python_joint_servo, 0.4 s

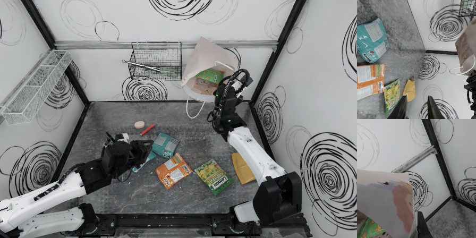R joints 16 82 72 9 43 28, 446 -291 405, 90 -44 -1, -40 -79 -46, 3. L joints -54 59 43 -9 -17 -91, 248 54 254, 75 -54 -39, 26 -30 92, 27. Camera -128 -61 879, 64 0 -77, -1 -100 0
right.servo_j([0.281, 1.426, 1.259, 0.154, 0.745, 0.491])
right.gripper.move(0.003)
left.servo_j([-0.946, 1.023, 0.753, -0.149, -0.290, -1.595])
left.gripper.move(0.027)

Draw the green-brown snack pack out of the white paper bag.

right.servo_j([0.298, 1.362, 1.114, 0.520, 0.724, 0.375])
right.gripper.move(0.001)
left.servo_j([-1.127, 1.243, 1.039, -0.162, -0.630, -1.673])
